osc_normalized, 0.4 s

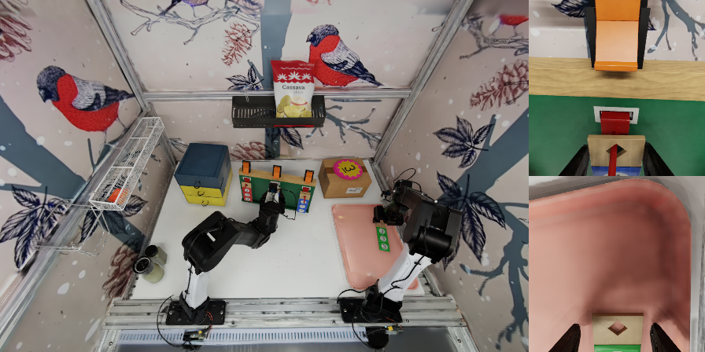R 339 -465 22, 10 -2 -100, -21 -98 0, 60. L 423 16 153, 98 -18 -13, -18 -98 1, 42. Camera -116 61 899, 64 0 -77, -1 -100 -1

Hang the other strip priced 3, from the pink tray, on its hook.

[-0.008, 0.002, -0.001, -0.007, -0.004, -0.009, -0.20, 0.000, 0.000, 0.000, 0.000, 0.000, 0.000, 0.25]
